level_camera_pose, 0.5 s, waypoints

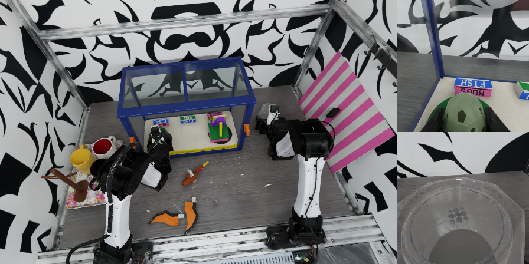R 309 862 660, -3 26 96, 100 0 3, 81. L -200 806 533, -24 13 96, 97 0 24, 43. Camera 889, -2 83 56, 100 3 0
R577715415497526596600500503081 L450701383476513596597500524043

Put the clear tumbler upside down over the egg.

R577706413498527596600500502040 L451700378476513596597499524075
